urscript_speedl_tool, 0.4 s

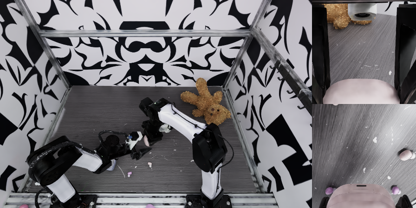R -31 765 381, -23 97 -11, 41 -1 -91, 59. L -45 783 371, 89 22 41, 41 1 -91, 78. Camera 891, 1 78 62, 100 -1 0

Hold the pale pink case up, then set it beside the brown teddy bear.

speedl(in_tool([0.000, 0.000, 0.000, 0.00, 0.00, 0.00]), a=5) # right
rq_move(108) # right
speedl(in_tool([-0.001, -0.001, 0.000, 0.00, 0.00, 0.00]), a=5) # left
rq_move(48) # left
